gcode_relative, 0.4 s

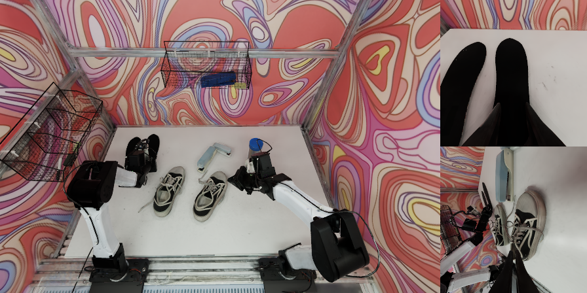R 300 -106 136, 37 68 -63, -29 -56 -77, 3. L 492 300 15, 82 6 -57, 7 -100 0, 37. Camera -118 -57 873, 63 -1 -78, -1 -100 0

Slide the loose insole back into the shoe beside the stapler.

T2 G91 G1 X1.0 Y1.6 Z-0.8 A0.3 B-1.0 C0.4 S0.0
